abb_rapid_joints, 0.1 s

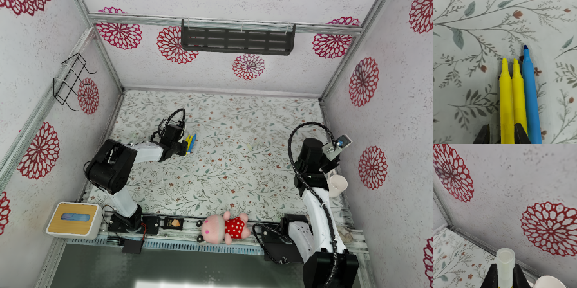R joints -1 48 35 -11 53 24, 255 -441 270, 56 -80 -21, -83 -55 -10, 15. L joints -23 98 44 3 -6 -8, 374 165 44, 61 -15 -77, -24 -97 0, 23. Camera -193 -28 983, 53 3 -85, 6 -100 1
T_ROB_R: MoveAbsJ [-1.2,47.8,35.1,-10.8,53.1,24.3], vmax, fine, tool0;
T_ROB_R: g_MoveTo 14.6;
T_ROB_L: MoveAbsJ [-23.1,98.2,43.7,2.7,-6.1,-7.5], vmax, fine, tool0;
T_ROB_L: g_MoveTo 23.5;

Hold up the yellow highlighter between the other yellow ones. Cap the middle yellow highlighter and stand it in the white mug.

T_ROB_R: MoveAbsJ [-15.0,48.8,32.3,-8.8,51.2,18.6], vmax, fine, tool0;
T_ROB_R: g_MoveTo 0.0;
T_ROB_L: MoveAbsJ [-23.2,98.0,43.6,2.5,-6.1,-7.5], vmax, fine, tool0;
T_ROB_L: g_MoveTo 23.2;
